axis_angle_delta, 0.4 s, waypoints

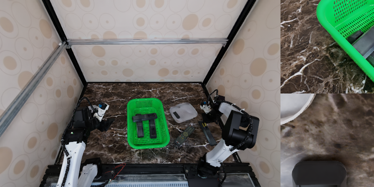R 312 -421 49, 15 2 -99, 17 -99 1, 9. L 248 245 223, 68 -46 -57, -56 -83 0, 72. Camera -129 65 881, 65 -1 -76, -1 -100 1

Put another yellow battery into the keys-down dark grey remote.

right position: -0.7 -0.2 -1.0; rotation: 0.40 0.92 0.05 2.6; gripper: 0.0
left position: 0.0 0.0 0.0; gripper: 7.3
